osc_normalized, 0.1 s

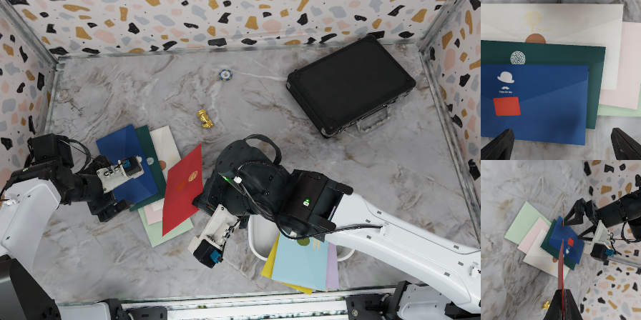R 214 105 228, 14 72 -68, 35 60 72, 1. L 303 305 68, 25 -37 -89, -91 -41 -8, 85. Camera 51 38 828, 38 -2 -93, -5 -100 0

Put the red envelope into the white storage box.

[-0.094, -0.114, 0.016, -0.021, -0.017, -0.073, 1.00, 0.000, 0.000, 0.000, 0.000, 0.000, 0.000, -1.00]
